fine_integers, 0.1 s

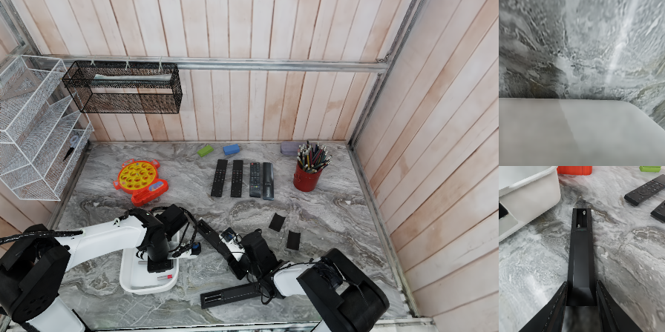R 266 -59 21, 50 58 -64, 76 -65 0, 40. L 224 139 19, 0 1 -100, -98 -20 0, 10. Camera -86 -97 879, 64 -1 -77, 2 -100 3
26555,-5914,2090,-23328,-10723,-10929,4017,22444,13939,1869,-24341,19784,135,1025

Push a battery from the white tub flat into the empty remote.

26555,-5916,2086,-23329,-10723,-10928,2812,22406,13888,2112,-24330,19811,150,0
